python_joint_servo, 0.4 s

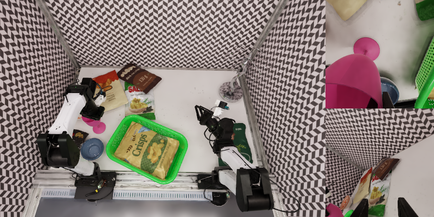R joints 5 63 14 44 -26 44, 323 -205 195, 86 51 -8, 31 -63 -71, 33. L joints 0 88 77 -77 0 15, 271 308 156, 2 0 -100, -26 -97 -1, 5. Camera -140 -19 1000, 49 0 -87, 2 -100 1
right.servo_j([0.082, 1.094, 0.241, 0.774, -0.452, 0.761])
right.gripper.move(0.033)
left.servo_j([0.003, 1.540, 1.343, -1.346, -0.005, 0.268])
left.gripper.move(0.005)

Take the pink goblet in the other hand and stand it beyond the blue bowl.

right.gripper.move(0.034)
left.servo_j([0.004, 1.547, 1.344, -1.377, -0.011, 0.260])
left.gripper.move(0.000)
